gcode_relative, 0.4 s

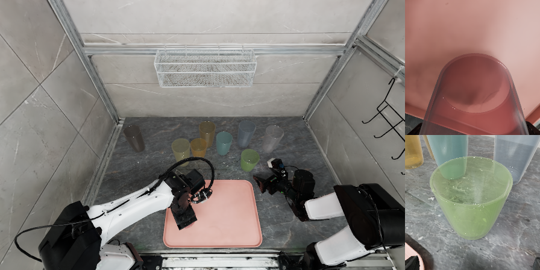R 342 -211 67, 77 50 -39, 54 -84 -1, 92. L 165 139 79, 1 0 -100, -88 -47 0, 75. Camera -46 64 800, 64 0 -77, 0 -100 0

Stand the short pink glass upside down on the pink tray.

T1 G91 G1 X19.9 Y14.3 Z-8.0 A0.1 B0.2 C0.1 S92.4
T2 G91 G1 X0.0 Y-0.5 Z-6.5 A0.0 B0.0 C0.0 S33.0
